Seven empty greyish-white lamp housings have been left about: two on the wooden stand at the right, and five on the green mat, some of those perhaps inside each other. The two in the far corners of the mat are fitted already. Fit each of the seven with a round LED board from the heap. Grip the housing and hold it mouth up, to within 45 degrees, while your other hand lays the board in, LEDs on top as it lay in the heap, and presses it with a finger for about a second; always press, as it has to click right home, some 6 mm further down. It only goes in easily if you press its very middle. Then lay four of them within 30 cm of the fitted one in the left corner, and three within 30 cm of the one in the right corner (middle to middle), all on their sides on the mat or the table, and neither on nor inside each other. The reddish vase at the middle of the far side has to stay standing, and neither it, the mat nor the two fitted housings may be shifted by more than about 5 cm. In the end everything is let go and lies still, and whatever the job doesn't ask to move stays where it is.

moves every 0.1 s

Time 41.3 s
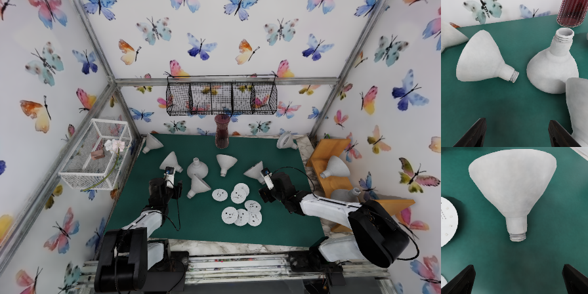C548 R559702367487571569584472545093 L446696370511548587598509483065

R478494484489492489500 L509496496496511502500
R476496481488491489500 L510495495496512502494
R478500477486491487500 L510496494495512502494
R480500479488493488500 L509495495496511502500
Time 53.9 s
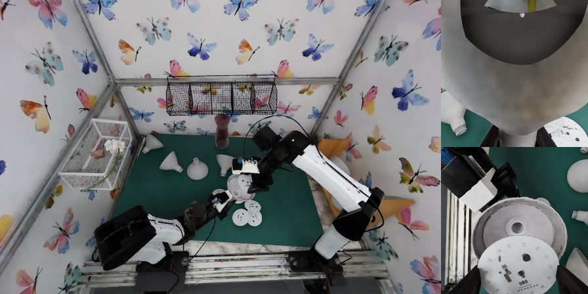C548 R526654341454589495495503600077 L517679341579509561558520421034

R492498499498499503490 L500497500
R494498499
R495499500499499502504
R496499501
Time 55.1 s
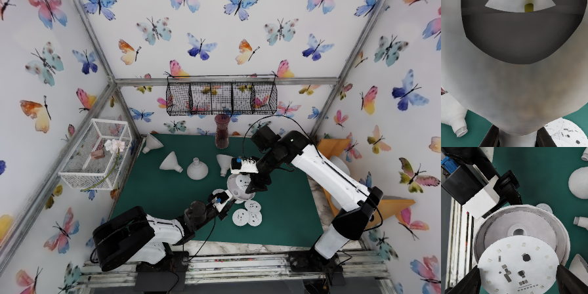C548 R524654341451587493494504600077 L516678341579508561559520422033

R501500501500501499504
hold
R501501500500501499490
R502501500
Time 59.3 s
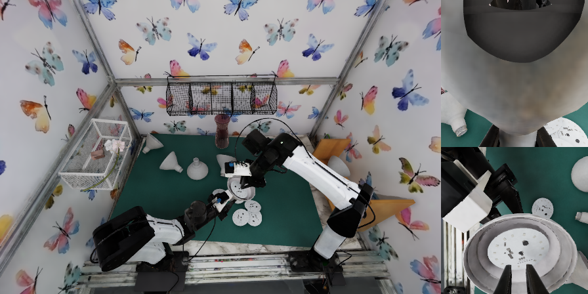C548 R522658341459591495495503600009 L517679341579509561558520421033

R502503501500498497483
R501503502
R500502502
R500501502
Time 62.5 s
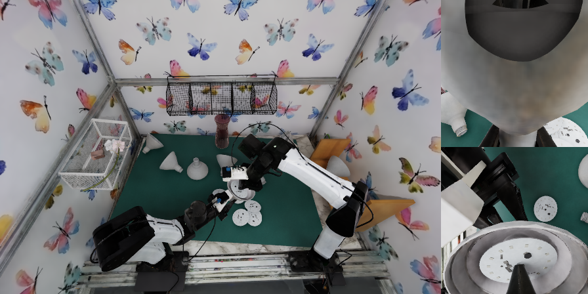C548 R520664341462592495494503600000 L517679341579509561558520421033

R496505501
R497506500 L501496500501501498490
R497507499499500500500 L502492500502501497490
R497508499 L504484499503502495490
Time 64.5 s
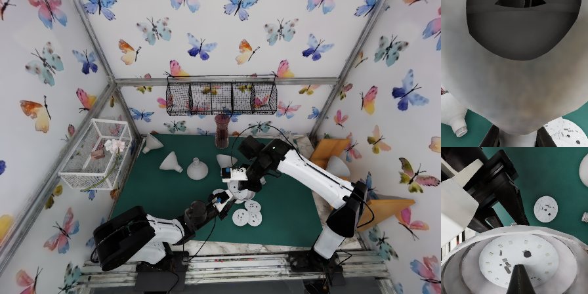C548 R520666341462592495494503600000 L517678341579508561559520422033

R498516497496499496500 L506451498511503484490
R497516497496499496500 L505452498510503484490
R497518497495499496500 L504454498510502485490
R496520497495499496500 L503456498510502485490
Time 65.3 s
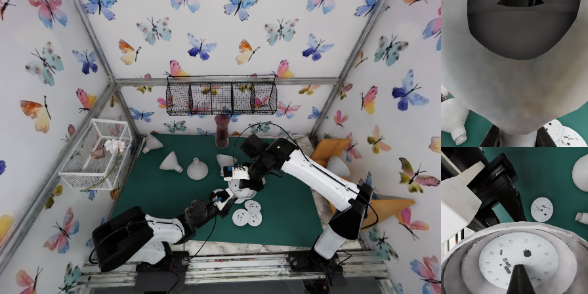C548 R521663341460592498495500600000 L518675342580505560558520421033

R495528497493498494500 L501465497508501488490
R495528497492498494500 L501466497508501488490
R495529497492498494500 L501466498508501488490
R495530497492499494500 L501468498508501488490
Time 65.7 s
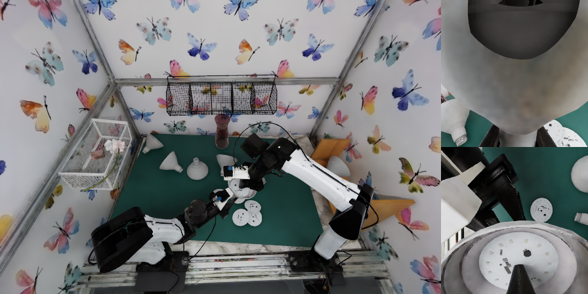C548 R521662341460591498495500600000 L518674342580504560558520421033

R495531497492498493500 L501468498508501488490
R495531497492498493500 L501468497508501488490
R495523499494499496500 L499482498505501493490
R495514500496499498500 L497495499502500497490
R495514500496499498500 L495508499499499501490
R495516501496499497500 L494522500496498505490
R499515498494499496500 L493524500496498506490
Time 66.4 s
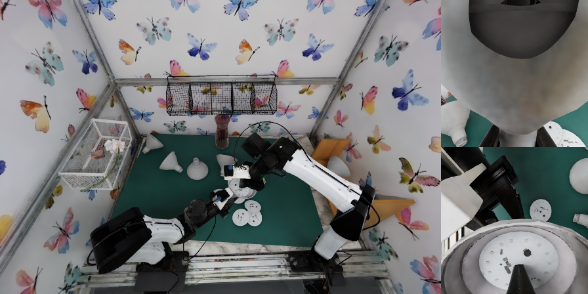C548 R521661341458591499495499600000 L518673342580503560558520421033

R503512496493499494500 L493525500496498506490
R506503496493499494500 L494526499496498506490
R509496496493499494500 L493529499495498507490
R509491500495500495514 L488540503492497511490
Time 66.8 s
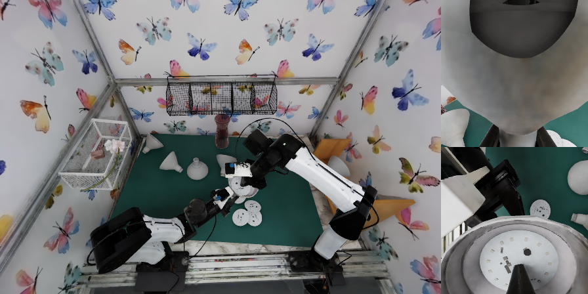C548 R522655340458591498495499600001 L519668341581497558558520421033

R510489503497501495507 L483553507489496515490
R510496504499502494515 L472566518485493519490
R509505505499502493508 L472574516483492521490
R508512503498501492507 L475581512481492523490
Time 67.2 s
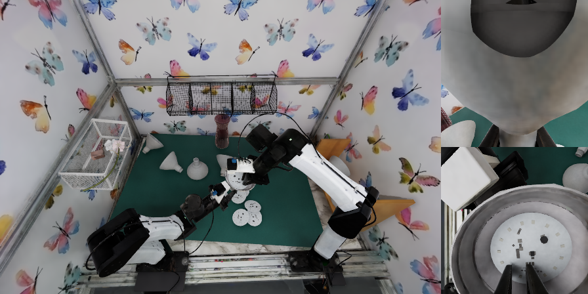C548 R523651340458591500496498600017 L517662345581490558559520422033

R507512502498501493500 L482584504480494523490
R505511503498500494500 L483585503480493523490
R504511503498500494500 L483584503481493523490
R504510503498500495500 L483584504481493523490
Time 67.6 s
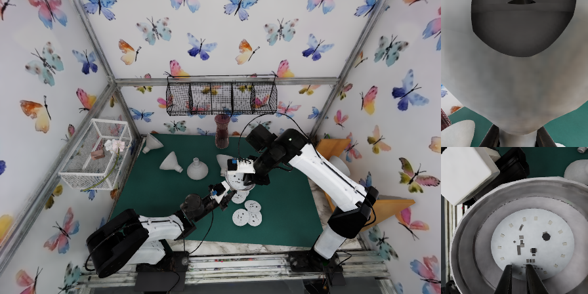C548 R524651340460592499496499600017 L517663345581491558558520421033

R503509503498500495500 L483583503481493523490
R501506503 L483579501482494522490
R501498502501500500500 L476575510481492521490
R501492501504501501500 L472566517482492520490
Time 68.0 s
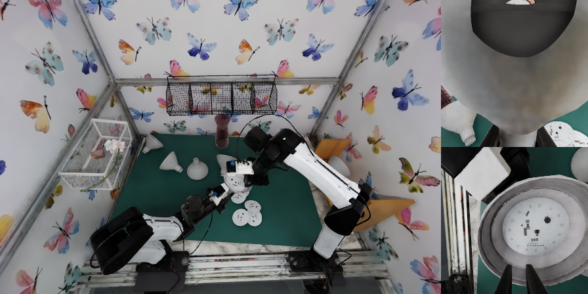C548 R525655341466594497497502600017 L513675348577505564562519424033

R501493499504501501516 L469552526483491517490
R501494498505502500516 L471542527483492514490
R501495497504502500508 L474536526483494513490
R500499496504502499516 L478527527484494511490
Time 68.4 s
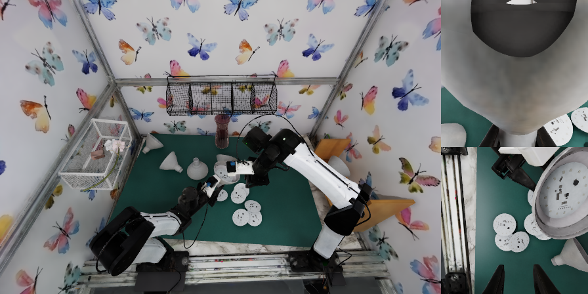C548 R526656342469595500498499600036 L501681360566516574572517432033

R498503494503502498516 L479523527484495509490
R498506494502502497509 L479523527483495509490
R497502495502502499500 L485526516484498508490
R496505496502502499516 L486525515483498508490
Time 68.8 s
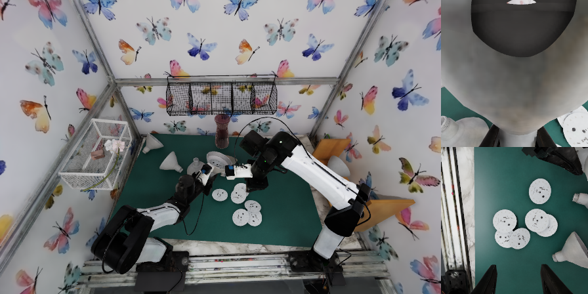C548 R527658341474597502498498600051 L494679371558522579578515439033

R495509496501502498516 L484524516482498507490
R494513495501502497509 L478519524482495507490
R494509497 L484519516484497506490
R493513498501502498516 L485521514483497506490
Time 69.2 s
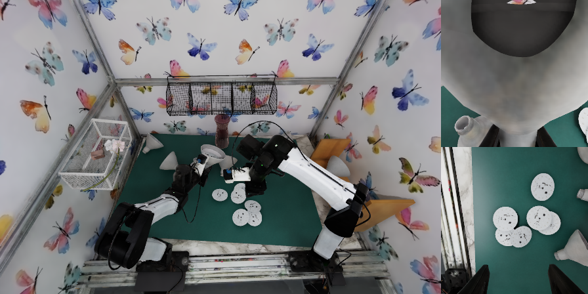C548 R526661340478598502499497600067 L487677380551528582582513445033

R492516498500502497516 L484522515482497505490
R491521497500502495509 L478519523481495505490
R491517497499502496500 L483518515484497504490
R492519497499502496513 L484519514483497504490
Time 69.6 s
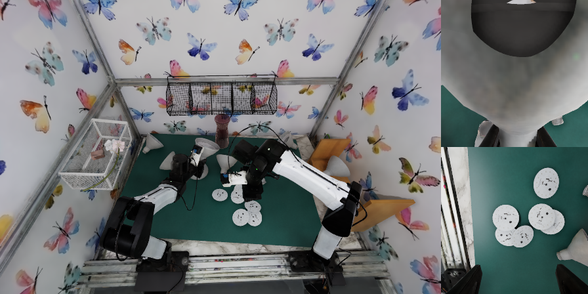C548 R525666339484599502499497600082 L480676390543533584586511451033

R492520497499502496513 L484522514482497504490
R492524496499502495507 L479520522481495503490
R492519496499502496500 L484519514483497503490
R493520497500502496500 L484522513483497502490
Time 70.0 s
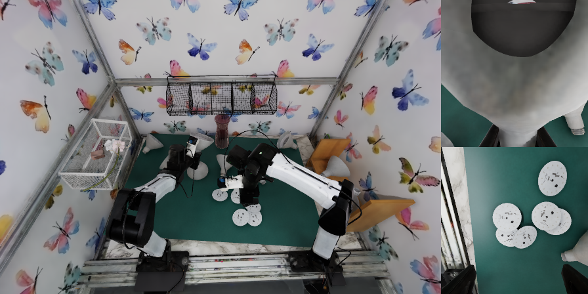C548 R524671338490599501499498600091 L474674399537539585590510457033

R493521496500502495500 L483526514481496502490
R493525495499502494500 L479527521481494502490
R492529494499502493500 L478531523480493502490
R493530494499502493500 L479536521480493502490
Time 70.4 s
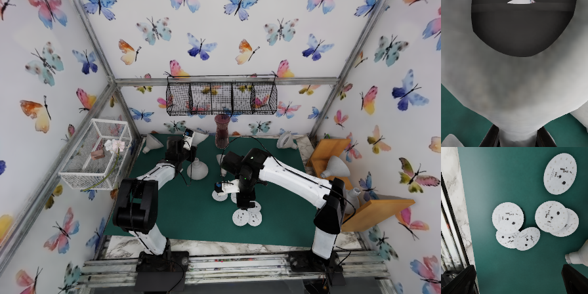C548 R523678337497600501499499600091 L467676410530545584593507463033

R494527494499502494500 L481539518479493502490
R494526495499502494500 L482545516479493502490
R494526495499502494500 L483547516478492502490
R495522495499502495500 L488543509481494502490
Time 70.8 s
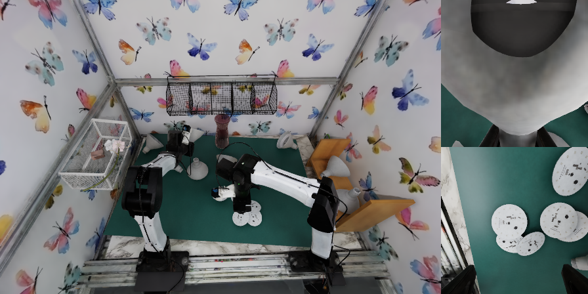C548 R522685336504600500499500600091 L461683420523554581595505470033

R496523493499502494500 L490546508480493502490
R497523493500502494500 L491548508480493502490
R497526493500502493500 L492551512479492502490
R498527493500502493500 L492555511478491502490
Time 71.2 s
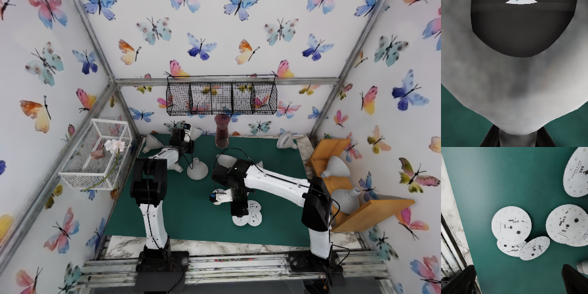C548 R521692335510599500500500600091 L459692429517561577597503477033

R498527494499502493500 L494555509477491501490
R500527494499502493500 L496552509477491501490
R500520495500502495500 L499541501480493501490
R500519494500502495500 L500534499482494501490
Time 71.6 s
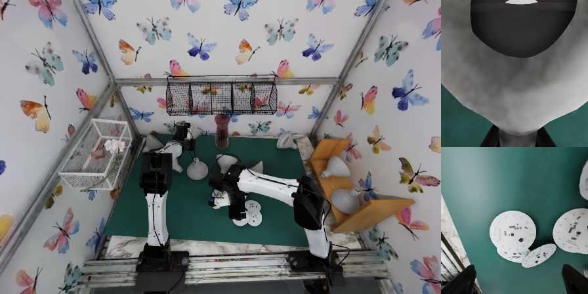C548 R521698334517599499501501600091 L457701437510568573599501486033

R499517494500501496500 L501530498484495501490
R499518494500501496500 L503528501485496501490
R501518494499501496500 L505533496485497501490
R502516495499501496500 L505537488485499501490
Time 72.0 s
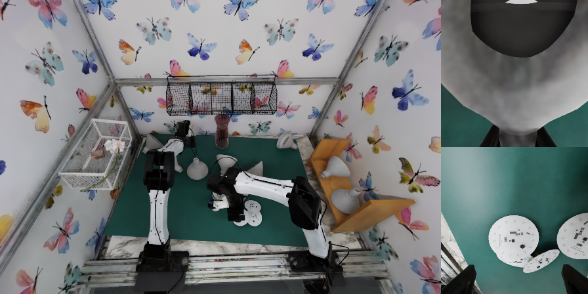C548 R521702334520598499501501600091 L456702443507569572600500491033

R502514495500501497500 L505538484485499501490
R502512495 L505534484486500501490
R503511494 L505531484487500502490
R503510494 L505529483488501502490
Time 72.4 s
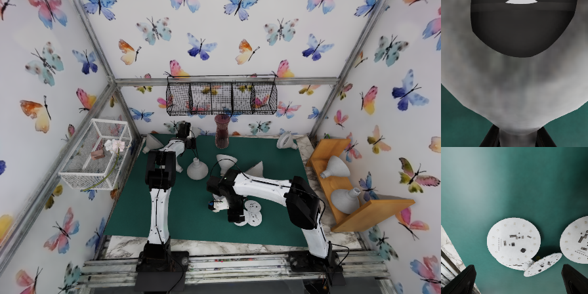C548 R522705334521598499501501600091 L456707443506571570600500492033

R503509494499501498500 L505529482488501502490
R503508494 L505530482488501501490
R501506495 L505530482488501501490
R502506495 L505529482488502501490
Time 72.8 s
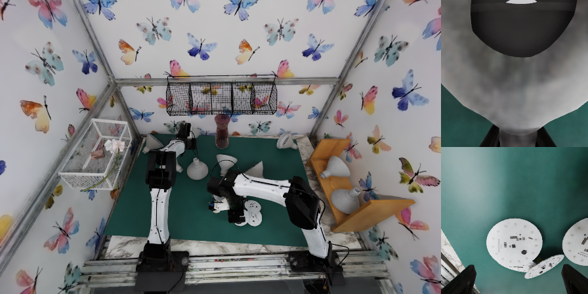C548 R522706334522598499501501600091 L456708443506572569600500492033

R502505495 L505527482488502501490
R502505495 L505525483489502501490
R502505495 L505525483489502501490
R502505495 L505525483489502501490
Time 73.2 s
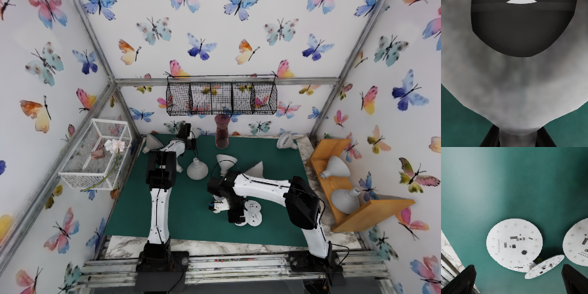C548 R522706333522598499501501600091 L456709443506572569600500492033

R501505495 L505524483489502501490
R500503496 L504519484490501501490
R500502498 L501513487492501501490
L499507491495500501490
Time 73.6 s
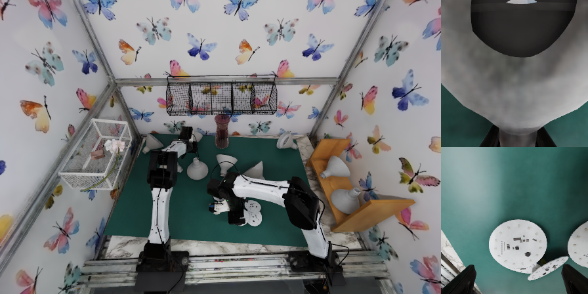C548 R522707332523597498502501600091 L458714440506577563600500491033

L498503495
L498501498
hold
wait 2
L499499500500500500520
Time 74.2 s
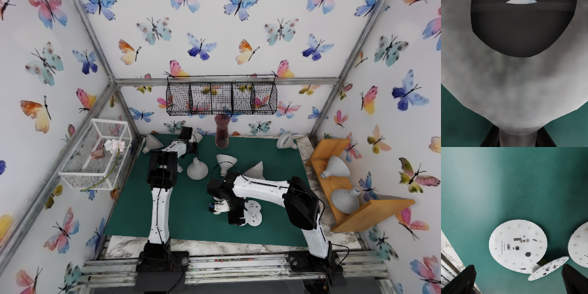C548 R522707332523597498502501600091 L457714439506578562600500491033

L499499500500500500520
L499494494499500501519
L498488489498500501500
L496479481497501504500
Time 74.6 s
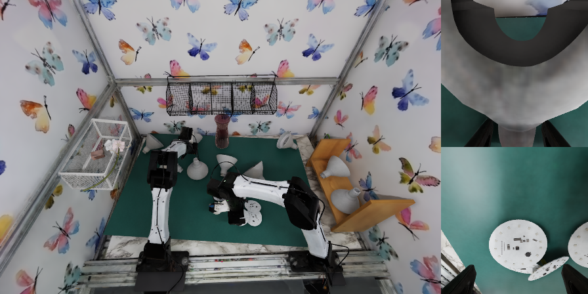C548 R522707332523597498502501600091 L457715437505580560600500491052

L495468476496502507500
L504461478497505513500
L515459482498508517500
L525468482496511519500
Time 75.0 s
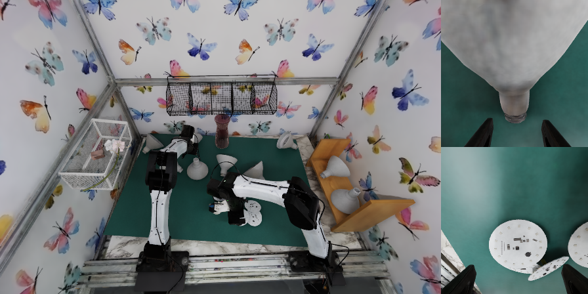C548 R522707332523597498502501600091 L459709431500583555598510485052

L529474482495513520500
L526474479495513520500
L521473477495513521500
L518471474495515521500
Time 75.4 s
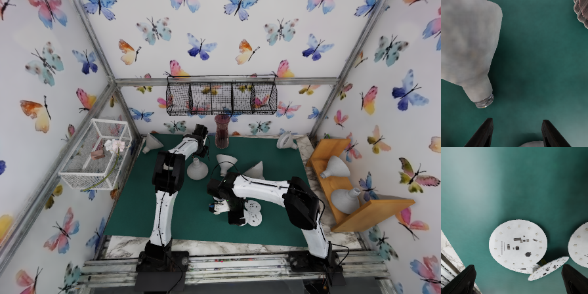C548 R522707332523597498502501600091 L471708425493587549591526468052

L517465473496516521500
L514461473497518520500
L512460475497518520500
L508461477497519519500
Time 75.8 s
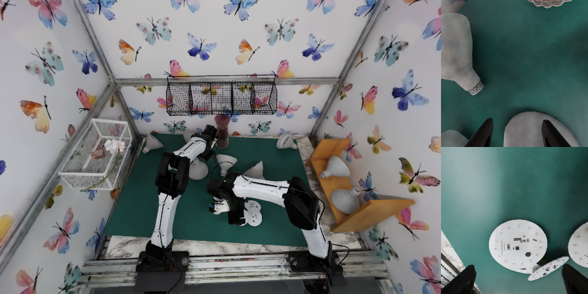C548 R522707332523597498502501600091 L477703417486588545577539449052

L506464478496519520500
L503467478495519520500
L502467479495519520500
L501467479495519520500
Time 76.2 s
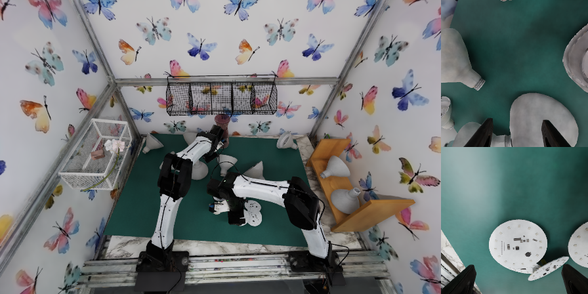C548 R522707332523597498502501600091 L481699411479588542556546432052

L499466479495519520500
L498465479495519520500
L497465479495518520500
L495467480495518520500
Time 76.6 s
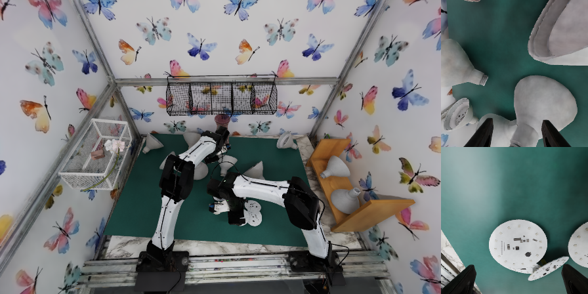C548 R522707332523597498502501600091 L482695406471587540532549419052

L494468481495518521500
L492470482495517521500
L491471483495517522500
L489472485495517522500
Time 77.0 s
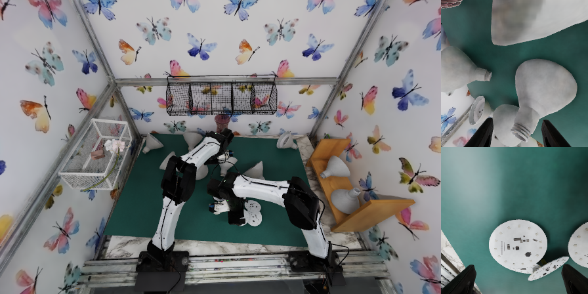C548 R522707332523597498502501600092 L482692401462583540507546411052

L488472486495517522500
L487474487495516523500
L487476487494516523500
L487480487494515524500
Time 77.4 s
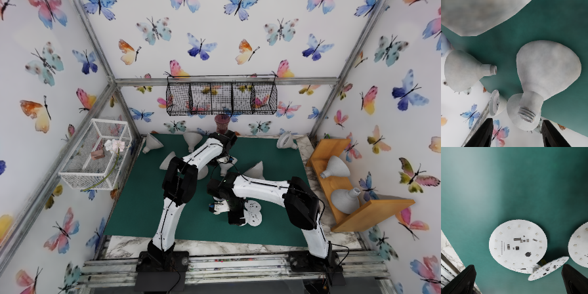C548 R522707332523597498502501600092 L481689399453578542483539410052

L487484487493515525500
L486487488493515526500
L487489489493514527500
L487491491494514527500
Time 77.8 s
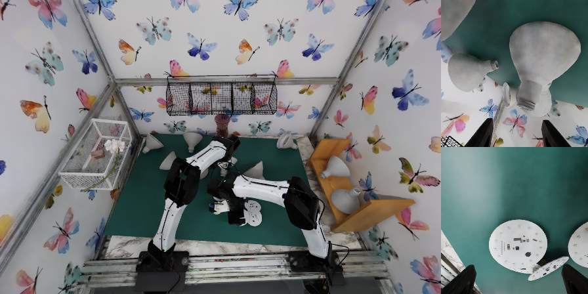C548 R522707332523597498502501600092 L479688397444570545463527411052

L489492493494514527500
L490497493494513527500
L492498496495513526500
L493502498496511523500
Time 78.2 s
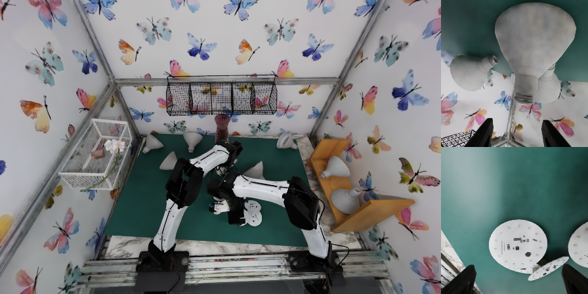C548 R522707332523597498502501600092 L478688396436559549446512416052

L494504499497509520500
L495503500498506515500
L494504500499503511500
L492507499498502509500
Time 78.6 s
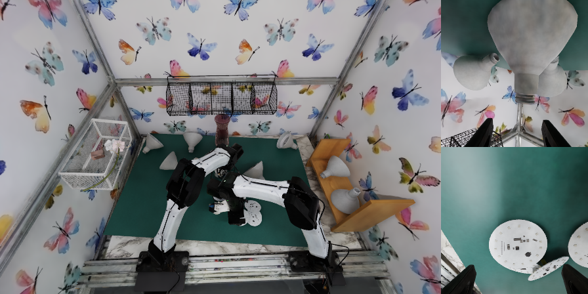C548 R522707332523597498502501600092 L478689396434553553440505420052

L489509498498501507500
L488509498497500507500
L491506498498500506500
L492502499499499505500
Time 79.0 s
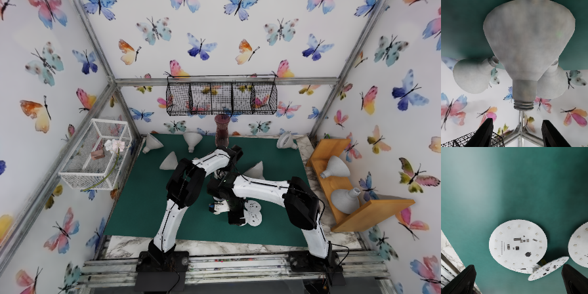C548 R522707332523597498502501600092 L477691396434553553439503421052

L492502499499499505500
L491502498499499505500
L491502498499499505500
L491502498499499505500
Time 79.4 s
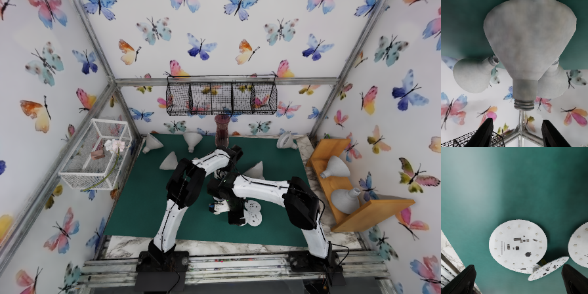C548 R522707332523597498502501600092 L477691396433552553439503421052

L492502498499499505500
L494502498499499504500
L496502498
L498501497
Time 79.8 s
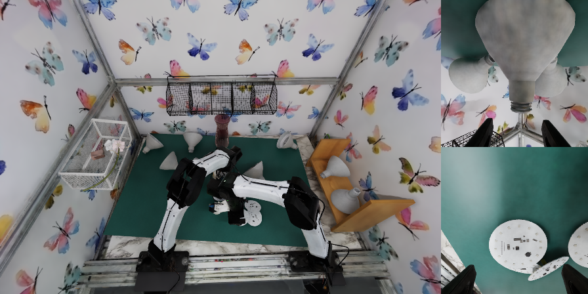C548 R522707332523597498502501600092 L475691396431550553439501420052

L499500498
hold
hold
hold
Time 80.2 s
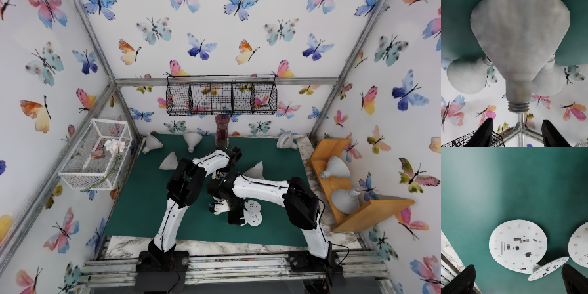C548 R522707332523597498502501600092 L475691396431550552440499420052

hold
hold
R502506500500500501500 L496505504
R504512500499500503500 L491510507500498499500
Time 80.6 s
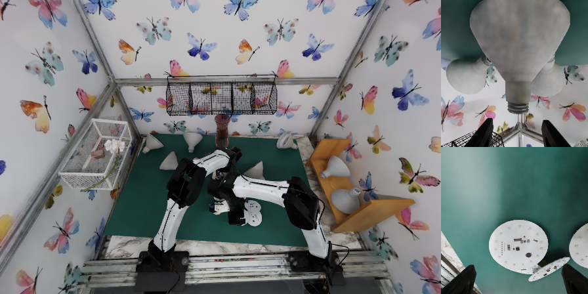C548 R523708332524597498502502600092 L475692396430550552440499420052

R504516501499500503500 L488514510
R501512503500500505500 L488515511
R496507505501500507500 L491514510501499499500
R495505504501500506500 L495511508
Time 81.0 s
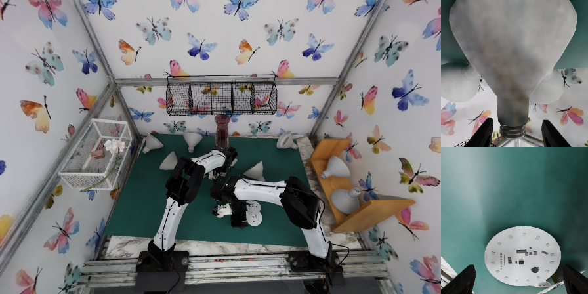C548 R526714331525597496502503600092 L470696398429550549443499418052

R495502503501499506500 L498509508
R494500504502499506500 L497508507
R496501503501499505500 L497508507
R496499503501500505500 L497508507
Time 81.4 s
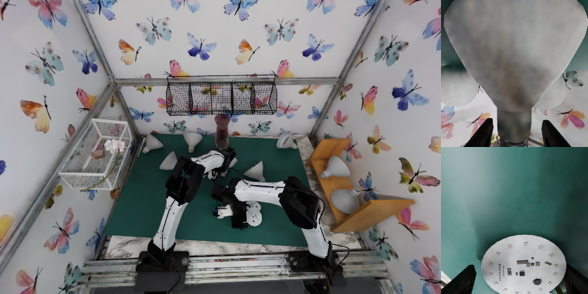C548 R526717331523597497502503600092 L468698399429550549443499418052

R495498504501500505500 L497507507
R496498503501500504500 L498506506
R496496503501499504500 L499504505
R496495502501499504500 L500503504
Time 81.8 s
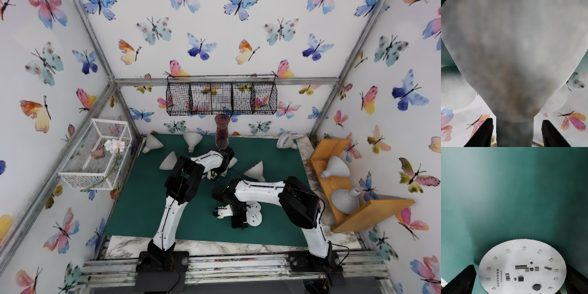C548 R526718332523597497502503600092 L467699400429550549443500418052

R496495502501499503500 L501503503
R496494503501500503500 L501503502
R496494503501500503500 L501503502
R496494502501500503500 L501502502
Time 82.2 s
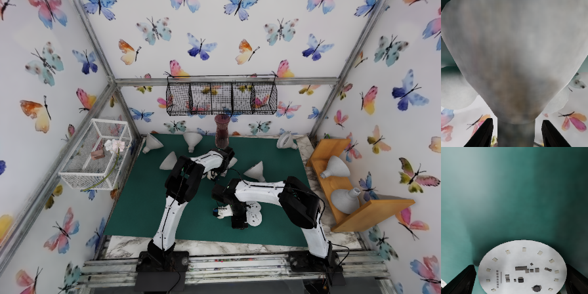C548 R526718332522597497502503600092 L468699400429550550443500418052

R496494502501500503500 L501502502
R497494502
R498496501
hold
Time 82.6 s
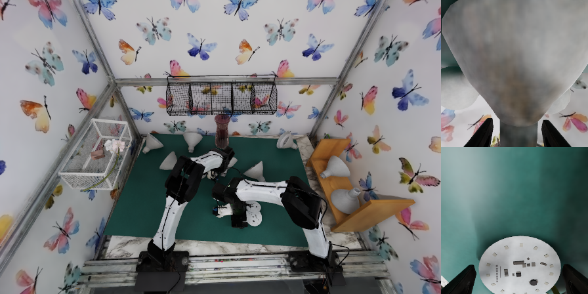C548 R525716332520598498502502600092 L468700401429550550442500418052

hold
hold
hold
R500500500500500500479 L500500499500500500460
R499500500500500500479 L500500499500500500460
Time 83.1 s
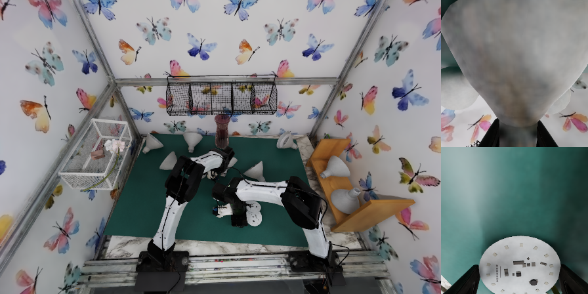C548 R525716332520598498502502600080 L468700401429550550442500418034

R501495499499500499488 L500496498498500500466
R502489498498500498493 L500492496497500499468
R500479499499500500493 L502485495496500495468
R497472501500500502493 L505477495495501490468
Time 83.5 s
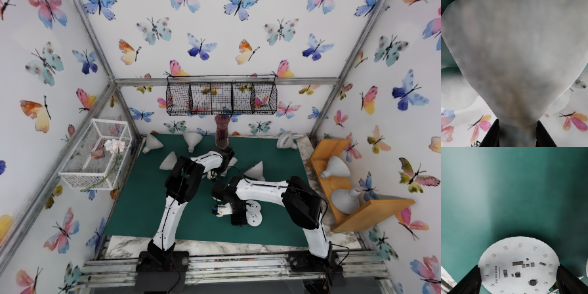C548 R525714332520598497502502600077 L468699401429551549442499418033

R501469501501501504490 L507471492495501482490
R505469500501501505504 L510464490495501475490
R511471500501502505500 L513461487496501470490
R514473499500502504500 L515459487498501469490
